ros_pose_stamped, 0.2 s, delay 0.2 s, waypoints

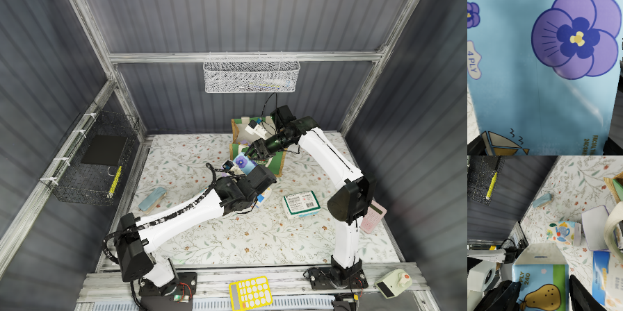R 360 4 275, -7 82 -57, 56 -44 -70, 47. L 268 -12 242, 67 -27 -69, 38 -68 63, 90. Camera -124 68 881, 63 -1 -77, -3 -100 -1
right_pose: {position: {x: 0.3596, y: 0.0036, z: 0.2747}, orientation: {x: -0.843, y: -0.274, z: -0.105, w: 0.451}}
right_gripper: {position: 0.0470}
left_pose: {position: {x: 0.2684, y: -0.0119, z: 0.2418}, orientation: {x: 0.866, y: 0.308, z: 0.297, w: 0.260}}
left_gripper: {position: 0.0900}

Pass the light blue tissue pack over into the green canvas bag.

right_pose: {position: {x: 0.3574, y: 0.0052, z: 0.2749}, orientation: {x: -0.840, y: -0.270, z: -0.094, w: 0.462}}
right_gripper: {position: 0.0027}
left_pose: {position: {x: 0.2193, y: 0.0196, z: 0.2818}, orientation: {x: 0.863, y: 0.311, z: 0.297, w: 0.266}}
left_gripper: {position: 0.0902}
